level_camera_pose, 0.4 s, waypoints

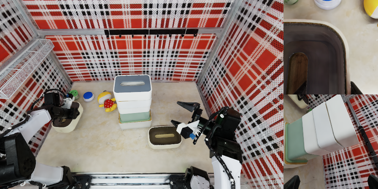R 151 471 283, -80 13 59, 17 -89 43, 95. L -439 684 414, 2 86 51, 100 1 -7, 49. Camera 795, 0 77 64, 100 1 0
R538618321420513559517411543095 L390671354502586551600501493049

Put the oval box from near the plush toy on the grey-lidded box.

R526616319412504548507403522095 L416651325524583550587504452007
